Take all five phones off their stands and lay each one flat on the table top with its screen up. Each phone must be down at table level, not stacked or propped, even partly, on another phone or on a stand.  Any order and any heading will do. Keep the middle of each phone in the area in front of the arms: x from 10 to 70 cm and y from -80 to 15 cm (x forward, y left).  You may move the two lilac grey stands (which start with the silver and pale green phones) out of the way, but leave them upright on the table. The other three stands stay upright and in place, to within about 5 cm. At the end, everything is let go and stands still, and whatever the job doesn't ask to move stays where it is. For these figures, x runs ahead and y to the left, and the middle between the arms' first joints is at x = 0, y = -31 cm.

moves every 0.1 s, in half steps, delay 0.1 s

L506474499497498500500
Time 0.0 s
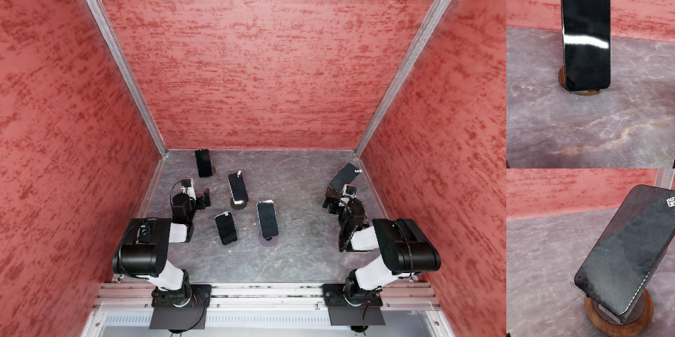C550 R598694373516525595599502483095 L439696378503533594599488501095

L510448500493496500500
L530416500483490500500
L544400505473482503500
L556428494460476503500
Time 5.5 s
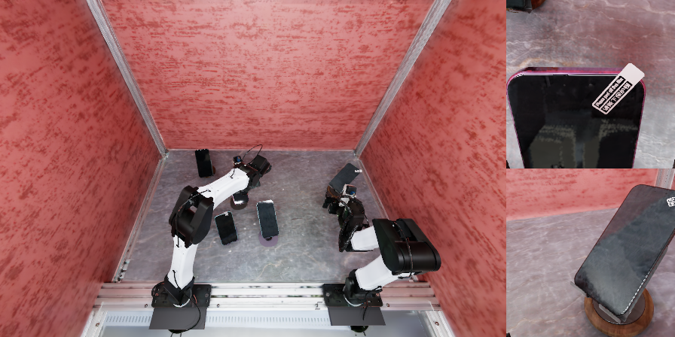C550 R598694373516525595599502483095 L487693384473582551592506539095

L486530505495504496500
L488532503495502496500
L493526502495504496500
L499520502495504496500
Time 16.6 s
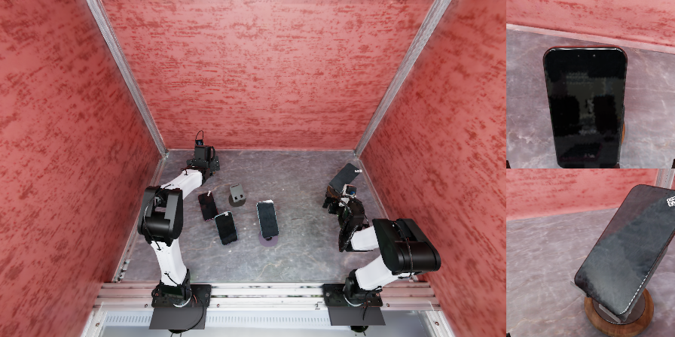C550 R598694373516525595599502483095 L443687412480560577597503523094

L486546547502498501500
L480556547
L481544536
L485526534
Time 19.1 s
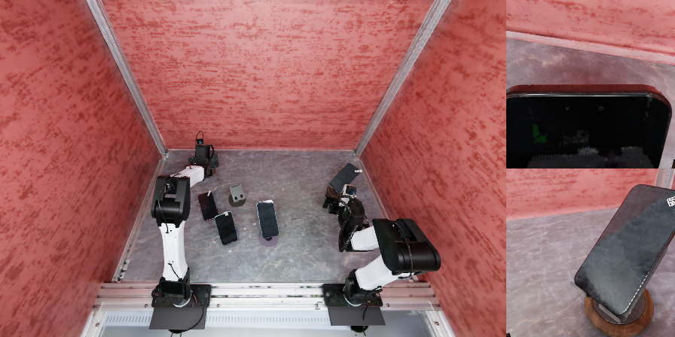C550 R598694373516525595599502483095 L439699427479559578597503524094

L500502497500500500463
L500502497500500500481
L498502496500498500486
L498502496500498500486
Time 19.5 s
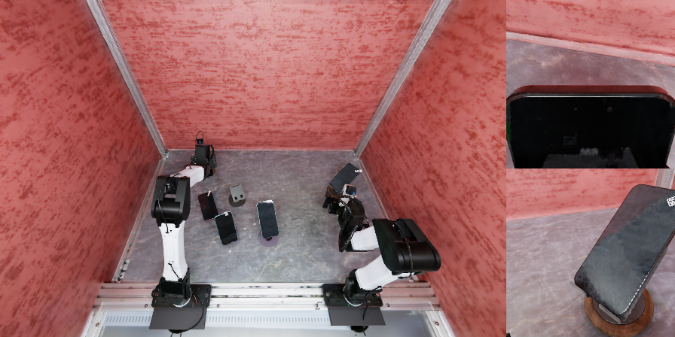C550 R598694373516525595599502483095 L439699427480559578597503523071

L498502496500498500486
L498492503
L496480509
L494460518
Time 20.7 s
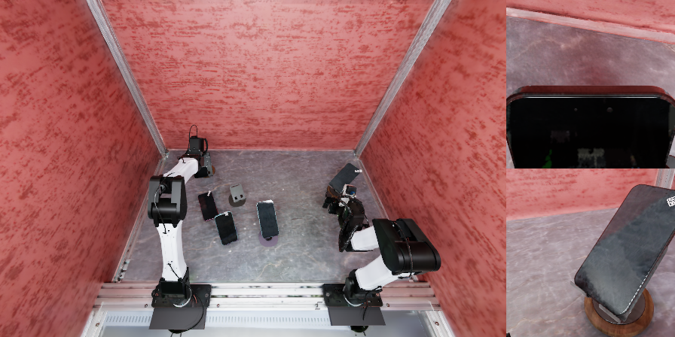C550 R598694373516525595599502483095 L432696423480573565597504525071

L468472425456502482490
L472482420453504483490
L475496419450504483490
L476518415444506481490
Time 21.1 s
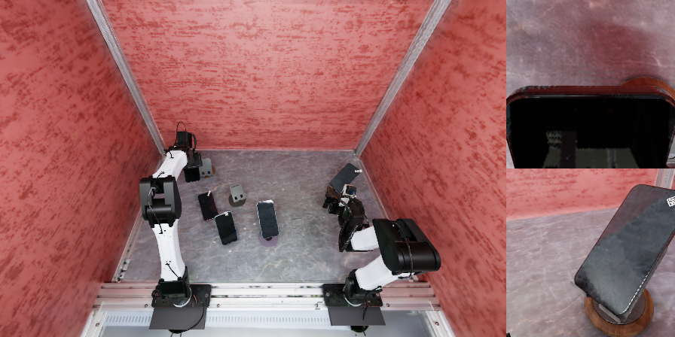C550 R598694373516525595599502483095 L424694415485586549596502526071

L473540411440506481490
L475550405435504480490
L476546401435504480490
L481544407440504481490
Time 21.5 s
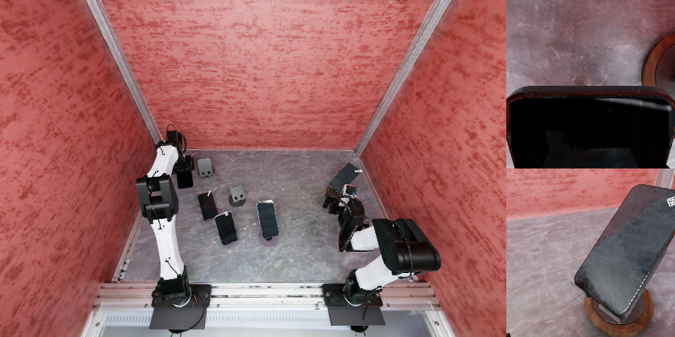C550 R598694373516525595599502483095 L416699406491596527597501526071

L484544407444504481490
L493550418456504485490
L501548431467504488490
L509540447477504491490
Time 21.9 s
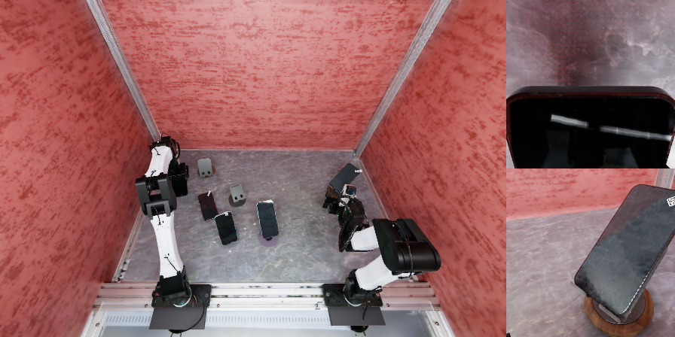C550 R598694373516525595599502483095 L411707398497600507597501526071

L514538461483504493490
L513534472488502493490
L511526478490502493490
L510522480492502494490
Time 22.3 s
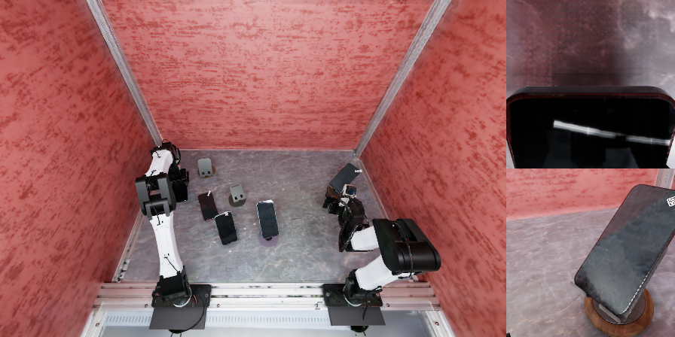C550 R598694373516525595599502483095 L411713395499600502597501525071

L509518477489502495490
L509518474489500495490
L511516475489500495490
L509520474489500495490
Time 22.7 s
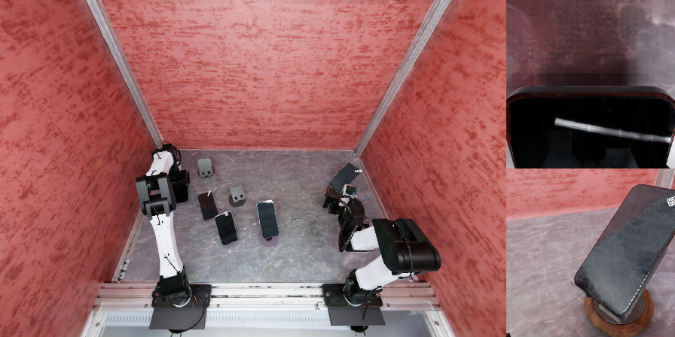C550 R598694373516525595599502483095 L411716395499600503597500524071

L509520474489500495490
L511514475489500495490
L511510475488500493490
L512506474488500493490
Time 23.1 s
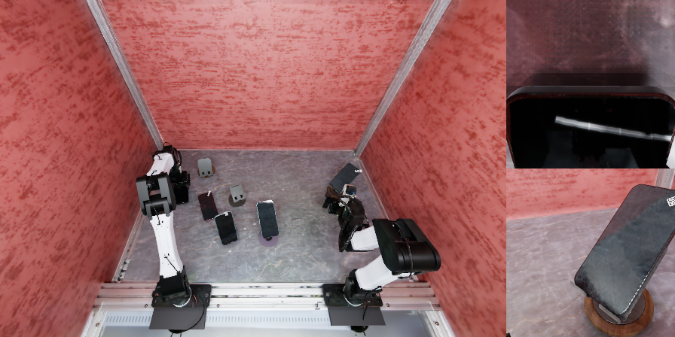C550 R598694373516525595599502483095 L411718395499600504597500524071

L512504474488500493490
L509500474489500495524
L510500473488500496524
L509500477488500496517
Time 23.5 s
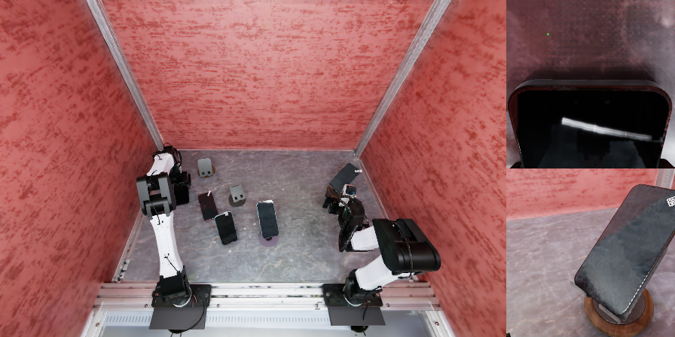C550 R598694373516525595599502483095 L411719395499600503597500524086

L508500479491500496500
L506500485492500497500
L503500492
hold
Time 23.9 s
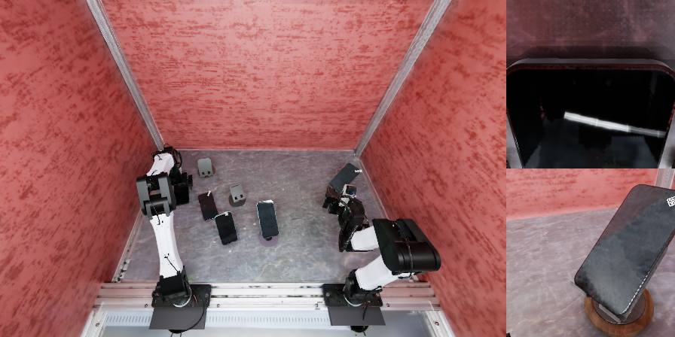C550 R598694373516525595599502483095 L412719392500600499597500524094

hold
hold
L499500504
hold
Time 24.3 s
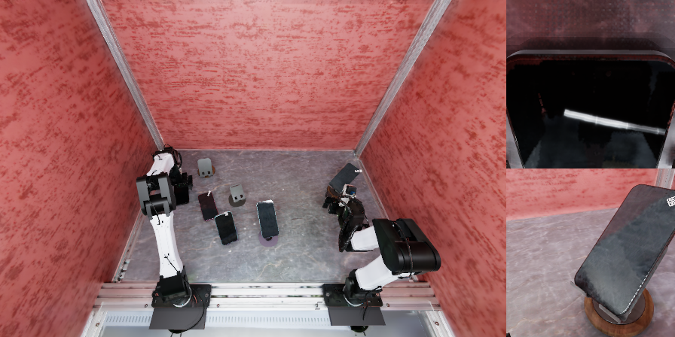C550 R598694373516525595599502483095 L412719392500600498597500524094

hold
hold
hold
hold
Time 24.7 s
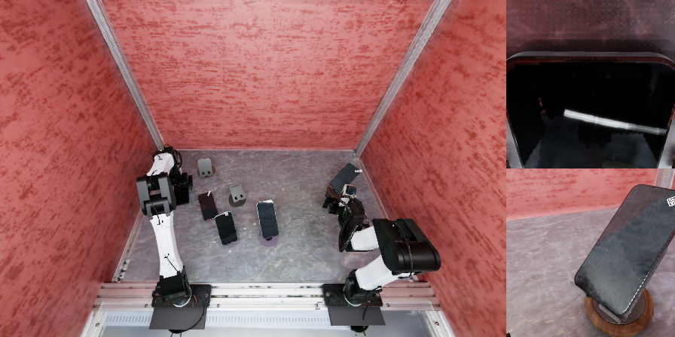C550 R598694373516525595599502483095 L412719392500600498597500524094

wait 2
R505490516492508504500 L500472500
R510480530485516507500 L501446498
R514474535480524510500 L503420492510500503500
R515478531476528512500 L504406481519500504500
R513504512471526513500 L506402475524500505500
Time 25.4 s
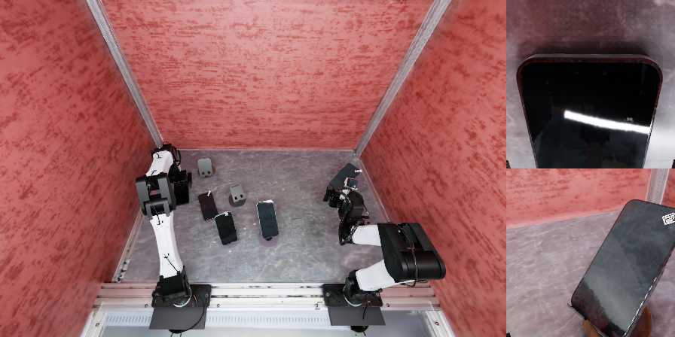C550 R599689379520529594597504478095 L412714392500600500597500524094

R515516506465530514500 L505386484534500508500
R517512507462534514500 L502384491540500510500
R514502505472528511500 L502416494531500508500
R516498505472532511500 L499446502521500505500
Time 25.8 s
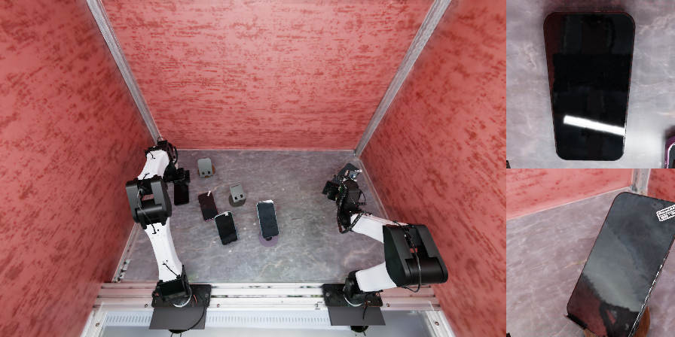C550 R600689382528541587594506467095 L413702387498600509597500524094

R517510500463534513500 L497472508513500502500
R516504509459538515500 L499488504508500503500
R516504509457540515500 L499488502506500502500
R517512500454540516500 L499488502506500502500
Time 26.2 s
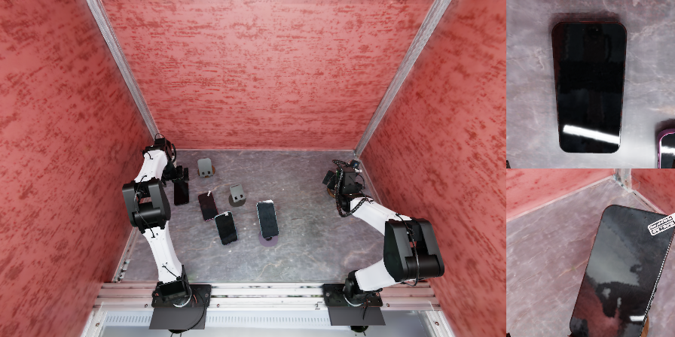C550 R601684388536554576587509452095 L413697387497599516597500524094

R519518491452542514500 L500488500506500502500
R519518487451542513500 L500488500
R518512486451542513500 L499486502
R519508484451542513500 L499482504506500502500
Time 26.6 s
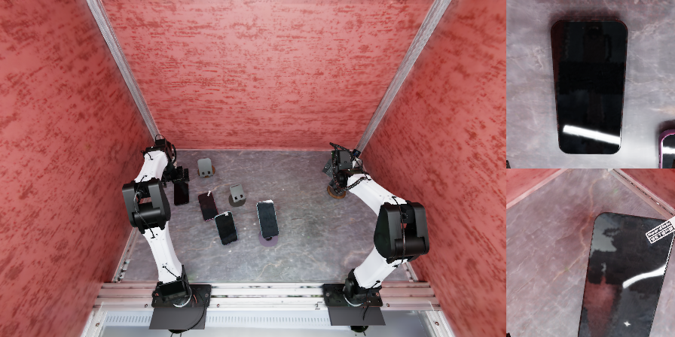C550 R602682394542569559577508437095 L413697387496599516597500524094

R521506481452540512500 L500486503
R521512468458532506500 L500496500
R522514464465524504500
R521514461470516500500
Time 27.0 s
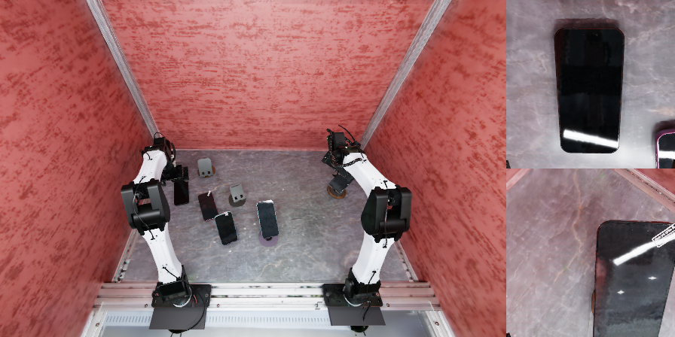C550 R602680399543579543567503426095 L413695388496598519597500524094

R521504475478512499500
R516500485481510499500
R514500488484508498500
R514500491484508498500
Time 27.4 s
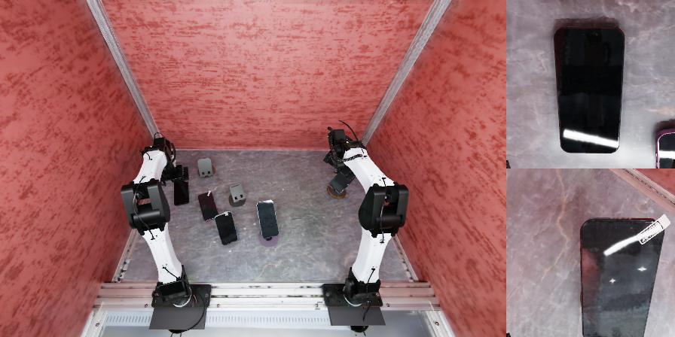C550 R604680398544582536563500423095 L413695388496598519597500524094

R514502488484508498500
R513504485486506499500
R511508481486506499500
R509510477487506498500
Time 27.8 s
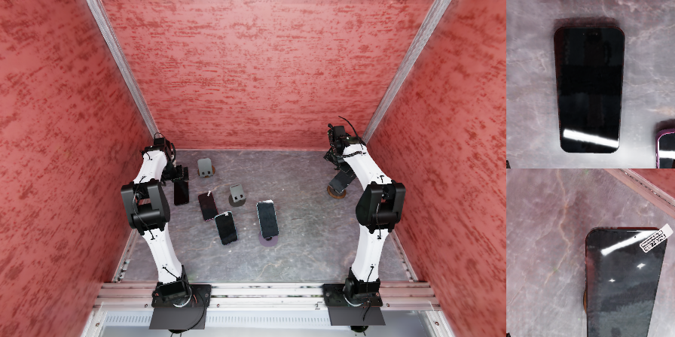C550 R605678400545583534562498422095 L413695388496598519597500524094

R509508482488504499500
R509508482488504499500
R507508483490504497500
R506506485491504498500
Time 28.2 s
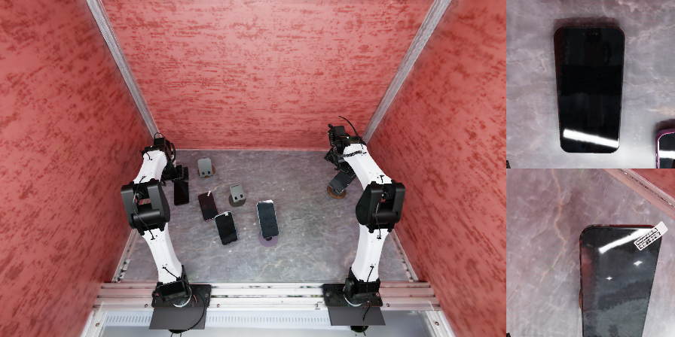C550 R605679399545584532561497421095 L413695388496598519597500524094

R505506489494502498500
R505500494
R504498498
hold
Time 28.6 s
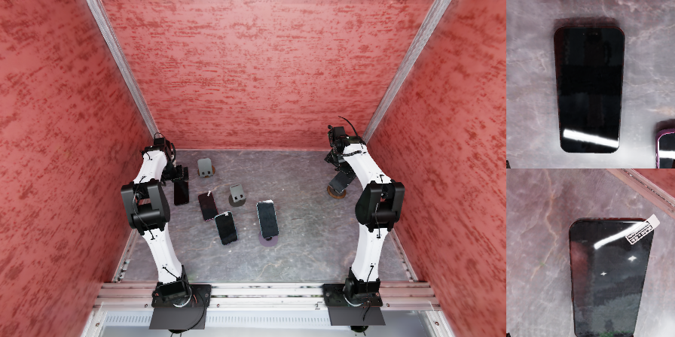C550 R605680397545585528561494421095 L413695388496598519597500524094

hold
R502498501
hold
hold
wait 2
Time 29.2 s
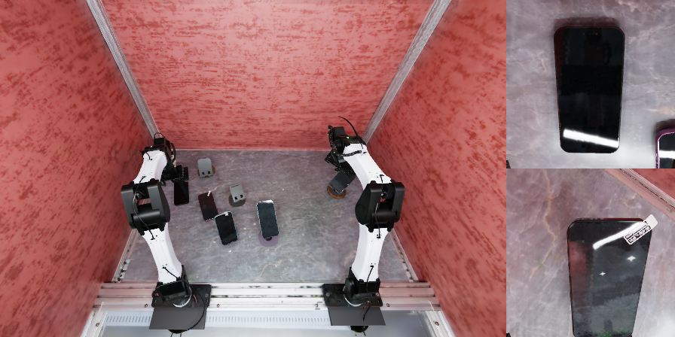C550 R606680397546584528561493421095 L413695388496598519597500524094

hold
R509518502
R517540500503502500500
R528558503501504498500
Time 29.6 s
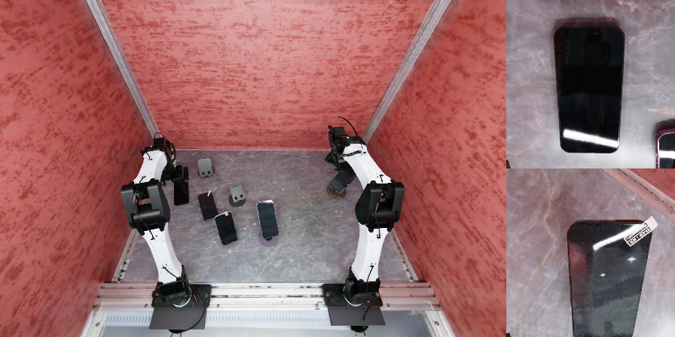C550 R606680397546584528560494421095 L413695388496598519597500524094

R530556507
R523532517507502500500
R519532519506500499500
R515534516
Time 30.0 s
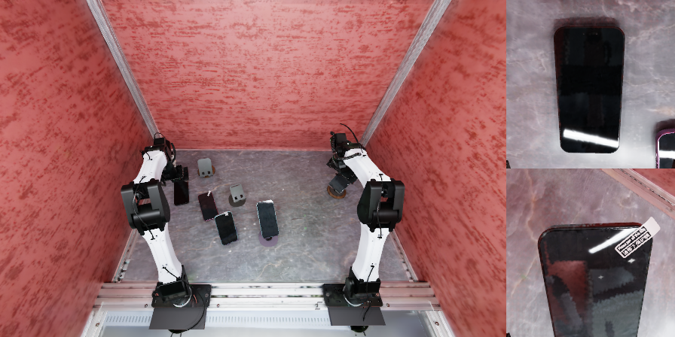C550 R611688397547584527557494418095 L413695388496598519597500524094

R513540512
R513540509
R508534506
R509530504
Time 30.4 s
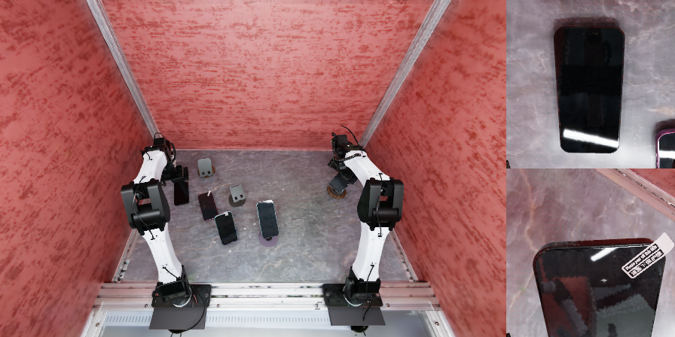C550 R613692399548583528557495418095 L413695388496598519597500524094

R509528502
R511530498
R511532498
R506530499
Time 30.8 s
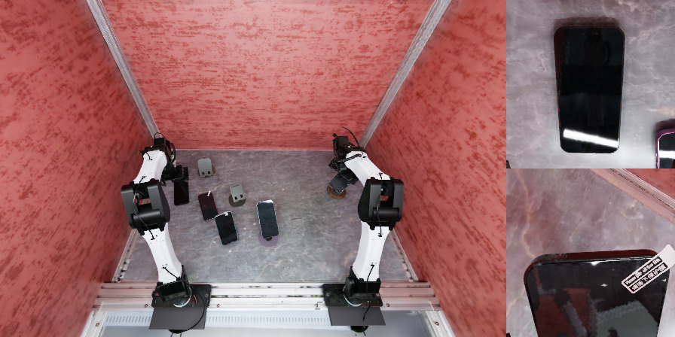C550 R614693400548583528557495418095 L413695388496598519597500524094

R502524501
R497520500
R497518498
R497518498
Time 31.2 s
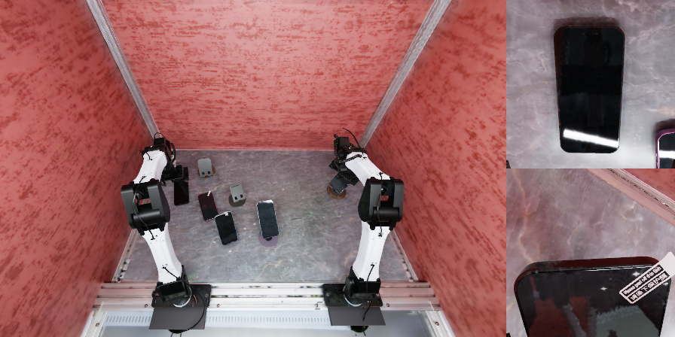C550 R616694400548583528557495418095 L413695388496598519597500524094

R497520498
R497516498
R497512498
R497506500
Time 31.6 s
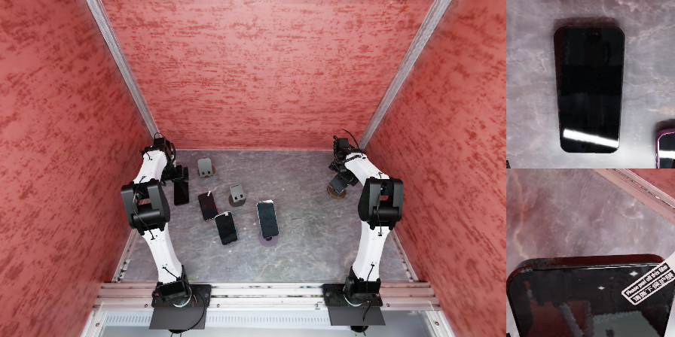C550 R616696399548583527558493419095 L413695388496598519597500524094

R497502500
hold
hold
hold
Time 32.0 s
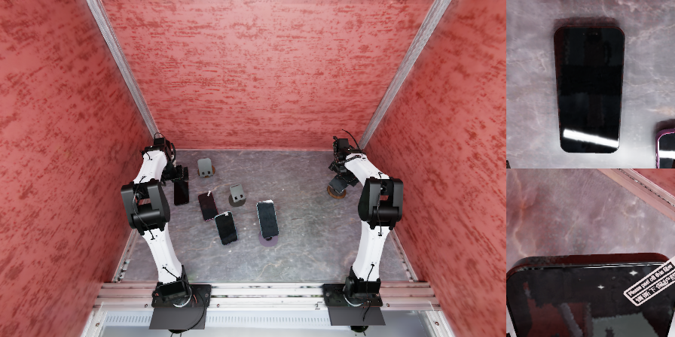C550 R616697399548583527558494419095 L413695388496598519597500524094

hold
hold
hold
R500500500500500500463
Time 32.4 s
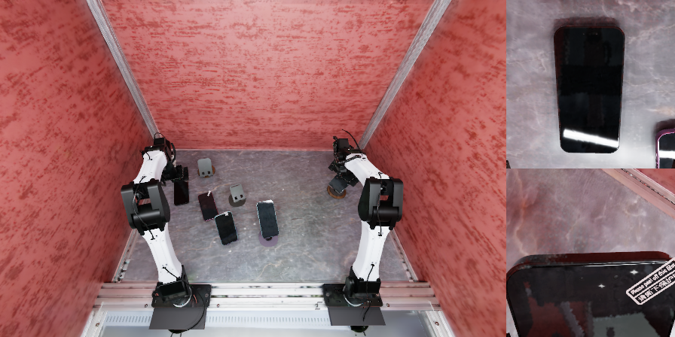C550 R615697399547584528558494419095 L413695388496598519597500524094

R500500500500500500463
R500498500500500500481
R500500500500500500487
R500500500500500500487
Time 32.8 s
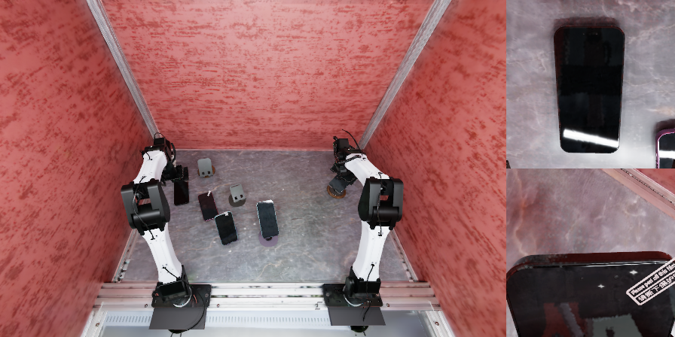C550 R615697399547584527558494419071 L413695388496598519597500524094

R500500500500500500487
R506492505
R513484512
R525470521
R536458529
R530444517
R517438500
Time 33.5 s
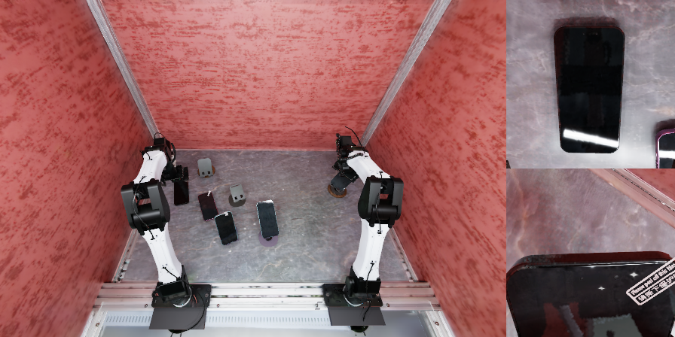C550 R619695402546584527558494419071 L413695388496598519597500524094

R492450470498500503490
R475456449497498508490
R464460434496498512490
R460464419494500518490
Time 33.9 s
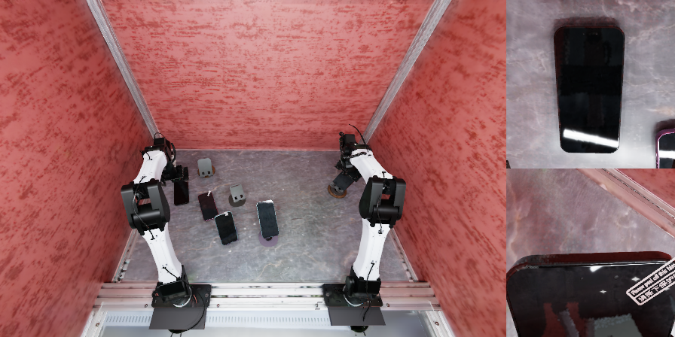C550 R619694399545586524558492419071 L413695388496598519597500524094

R458472419492500521490
R457480424493502522490
R456484425495502524490
R456486425495502524490
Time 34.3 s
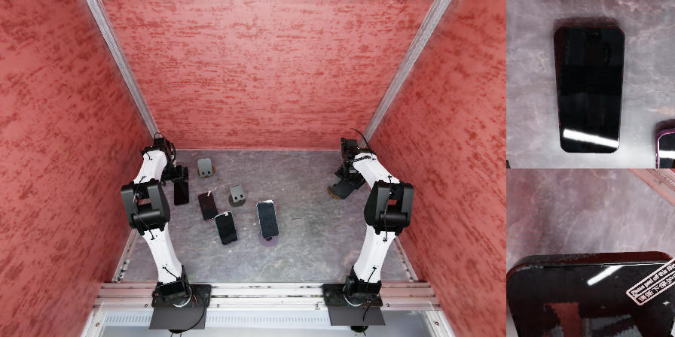C550 R615695386536592516559492420071 L413695388496598519597500524094

R454486427495500524490
R455488430494500525490
R456492428494500525490
R457496426493502527490
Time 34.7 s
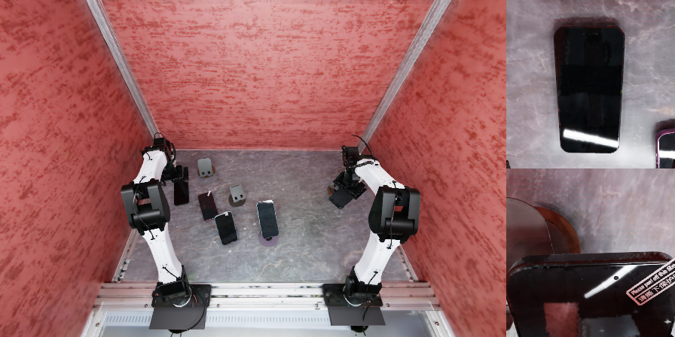C550 R609698375525596510560493420071 L413695388496598519597500524094

R457500426491502526490
R457500426491502526490
R456504428491502526490
R457506426491502526490
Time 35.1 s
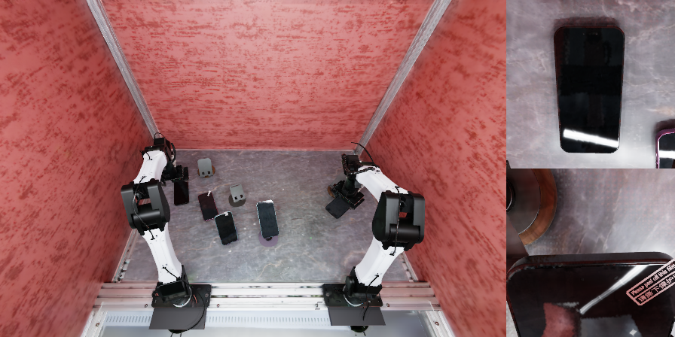C550 R603702364513599504561495421071 L413695388496598519597500524094

R461514432493502522490
R465520440495502521490
R472528457499502514490
R479530475503502510490
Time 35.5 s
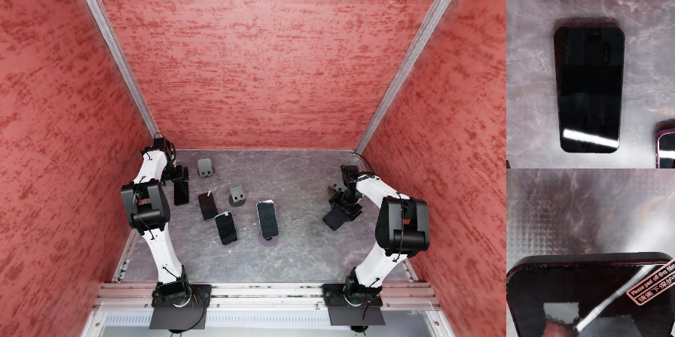C550 R598708353503600496561495421071 L413695388496598519597500524094

R485524489506502505490
R489518502509502504490
R491512506508502503490
R492510507506502502490
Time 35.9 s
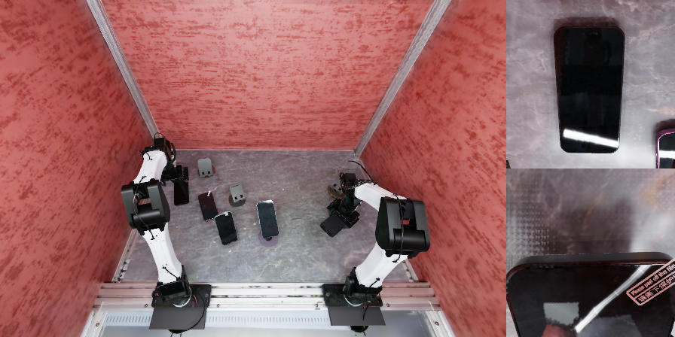C550 R597715349500600496561497421071 L413695388496598519597500524094

R493510502
R494508498
R494510495
R494514495
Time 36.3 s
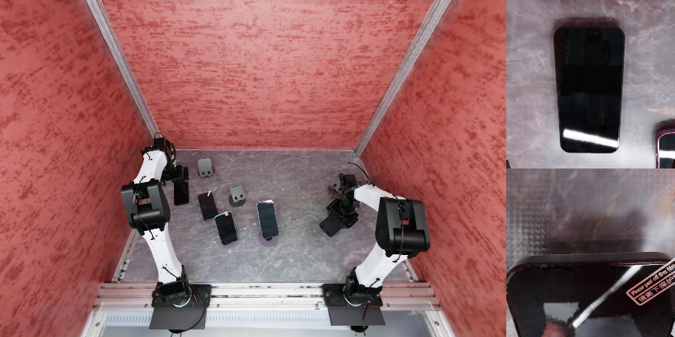C550 R597717351500600499560499420071 L413695388496598519597500524094

R495516494
R493516492
R493510492
R494504495
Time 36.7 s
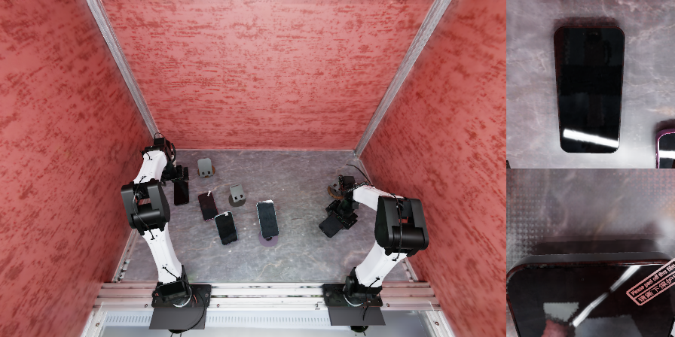C550 R597719351500600499560499420071 L413695388496598519597500524094

R494500495
R493500492
R493498492498502503525
R493498492498502503525
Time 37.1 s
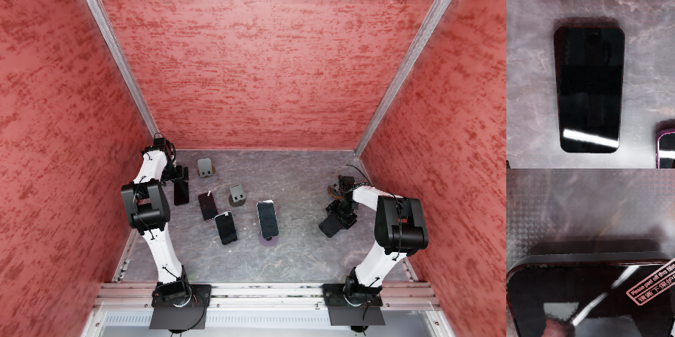C550 R597720351500600500560500420075 L413695388496598519597500524094

R494498491496502502517
R496498492
R496498492
R498498493
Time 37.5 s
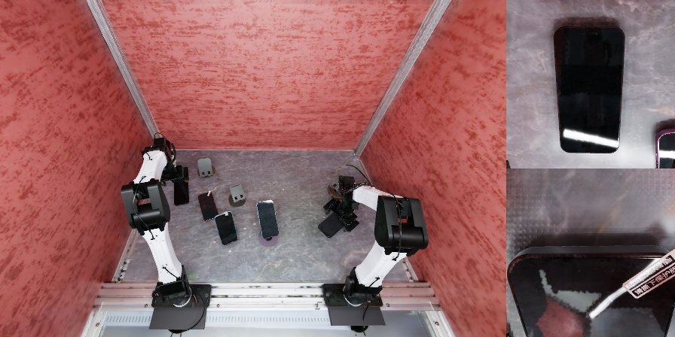C550 R597720351500600500559500419095 L413695388496598519597500524094

R498498496
hold
hold
hold
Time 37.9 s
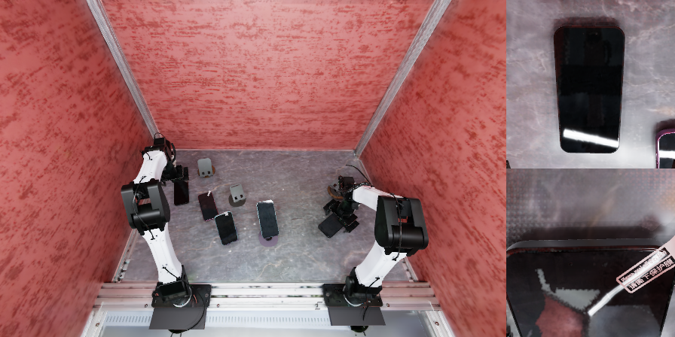C550 R596720350499600498559499419095 L413695388496598519597500524094

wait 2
R490474500
R478448499
R448424497506492499500
R425406497514486498500
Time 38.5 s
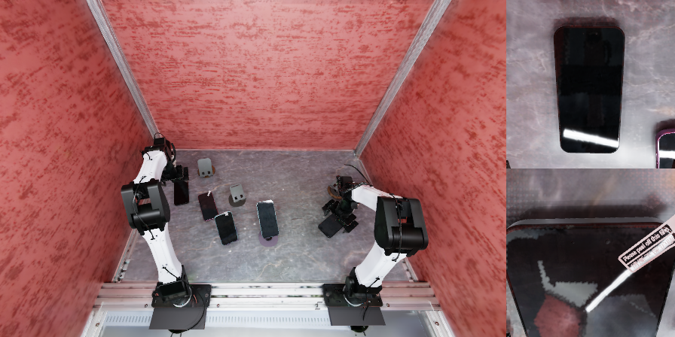C550 R594717349499600496560498420095 L413695388496598519597500524094

R415414490519476494500
R421428486520470493500
R432442487523468489500
R443452490524466488500
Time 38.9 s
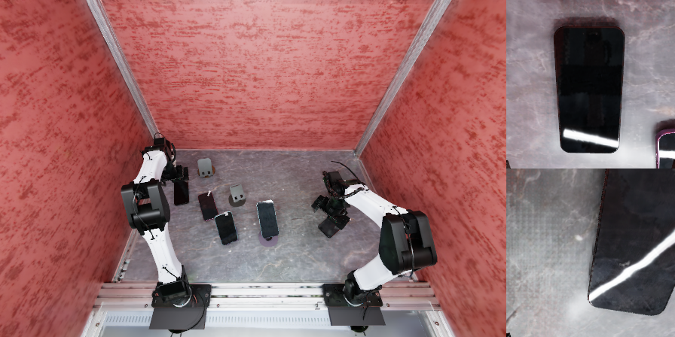C550 R580706348499600504571504430095 L413695388496598519597500524094

R446458493525466486500
R449462492525466486500
R448464494526466485500
R448464497526466485500
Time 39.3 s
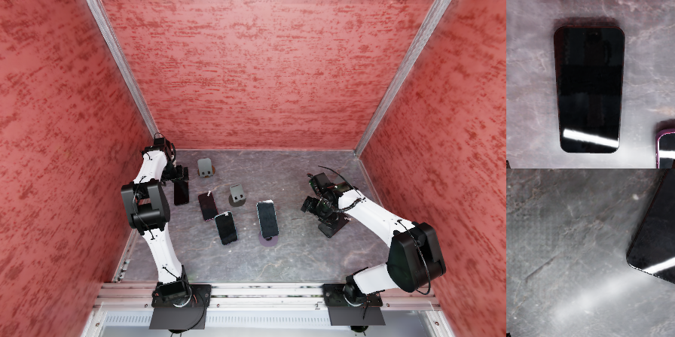C550 R566698345500599517586509449095 L413695388496598518597500524094

R447462501528464486500
R445460504529464487500
R441454509534464488500
R438448514537462490500
